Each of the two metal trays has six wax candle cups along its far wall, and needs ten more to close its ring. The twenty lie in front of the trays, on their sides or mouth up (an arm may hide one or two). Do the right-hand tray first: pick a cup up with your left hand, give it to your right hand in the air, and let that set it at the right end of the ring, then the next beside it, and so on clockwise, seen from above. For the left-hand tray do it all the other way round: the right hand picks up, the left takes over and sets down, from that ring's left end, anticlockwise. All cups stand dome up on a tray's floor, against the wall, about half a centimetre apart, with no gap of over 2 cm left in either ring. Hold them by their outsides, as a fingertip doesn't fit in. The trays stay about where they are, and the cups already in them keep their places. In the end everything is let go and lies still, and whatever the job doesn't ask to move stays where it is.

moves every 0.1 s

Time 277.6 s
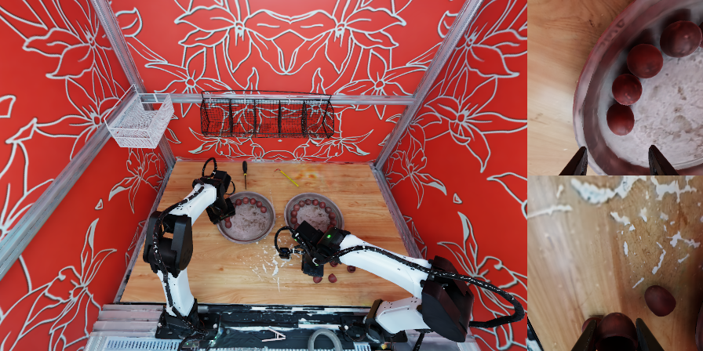C548 R538700319486599509517493598029 L459700366508599508587489548051

R490471507502497520500 L530480489510507476500
R485465510502496524500 L539475486511508474500
R478462511503494526500 L544471485512508472500
R479469510503494522500 L537474491511507477500
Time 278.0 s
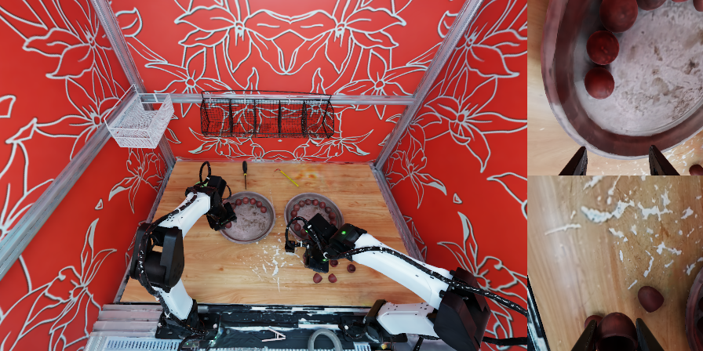C548 R538693320470595507518498598029 L466696359529595512585469543052

R475466513504494523500 L539474490511507477500
R472461517505494525500 L542473488511507477500
R473460518506495524500 L540475486510507479500
R471457520507495525500 L541470485510506477500
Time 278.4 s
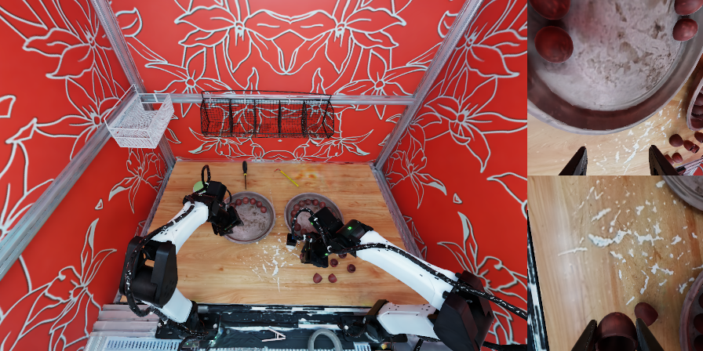C548 R534689322457590505516502599029 L474693353543589514581455537052

R470455520507495527500 L542469485511506475500
R473458518507495524500 L538472487509505478500
R473457519508495527500 L540470486510506475500
R471456520508494529500 L542468486511506473500
